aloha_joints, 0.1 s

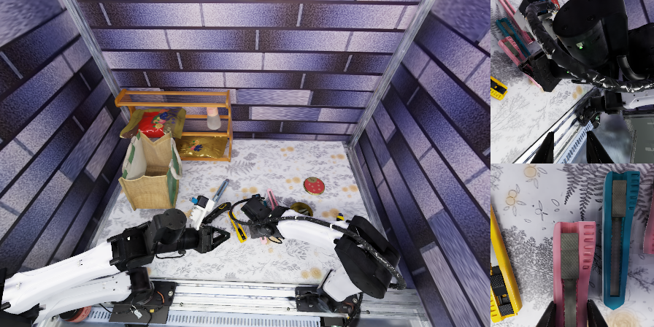R joints 51 88 48 -32 12 32, 226 -85 46, 36 11 -93, 28 -96 0, 27. L joints -61 46 38 -21 8 -51, 124 32 219, 30 -82 -48, -41 -57 72, 28. Camera -115 -42 849, 63 3 -77, 3 -100 0
[-1.065, 0.799, 0.665, -0.371, 0.143, -0.891, 0.30, 0.882, 1.536, 0.840, -0.553, 0.202, 0.551, 0.28]

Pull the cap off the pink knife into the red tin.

[-1.055, 0.776, 0.655, -0.362, 0.160, -0.898, 0.30, 0.894, 1.585, 0.761, -0.397, 0.241, 0.579, 0.00]
